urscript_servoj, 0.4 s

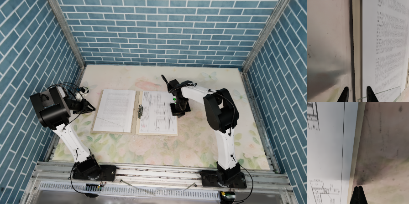R joints 30 123 87 -57 0 20, 335 -108 20, -3 -2 -100, 17 -99 1, 0. L joints 33 117 74 -52 38 29, 344 401 36, 27 -55 -79, 0 -82 57, 25. Camera -181 3 906, 56 4 -82, 5 -100 -1
servoj([0.5307, 2.1391, 1.5258, -0.9941, 0.0029, 0.3535]) # right
rq_move(255) # right
servoj([0.5727, 2.0503, 1.2935, -0.9038, 0.6602, 0.5143]) # left
rq_move(184) # left

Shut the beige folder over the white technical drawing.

servoj([0.5145, 2.1681, 1.5621, -0.9752, 0.0073, 0.3231]) # right
servoj([0.5667, 2.0683, 1.2634, -0.8691, 0.6622, 0.4953]) # left
